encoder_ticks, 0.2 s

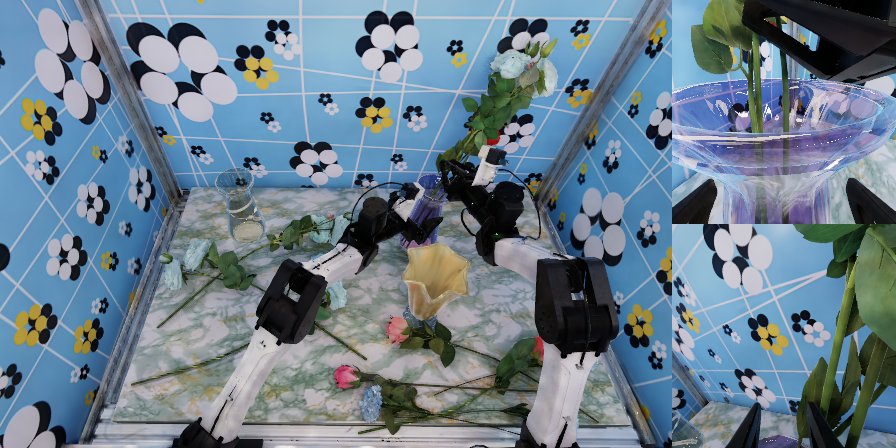R joints 4 120 79 50 -23 27, 597 -204 268, 89 44 14, 46 -79 -40, 33. L joints -34 153 122 31 25 -1, 555 -164 156, 50 -86 -2, -86 -50 2, 92. Camera -114 67 888, 64 0 -77, 1 -100 0
2097,3408,2945,2615,1788,2359,33,1656,3793,3441,2396,2335,2042,92

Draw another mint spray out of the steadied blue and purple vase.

2097,3407,2942,2625,1782,2359,34,1656,3793,3441,2396,2335,2042,92
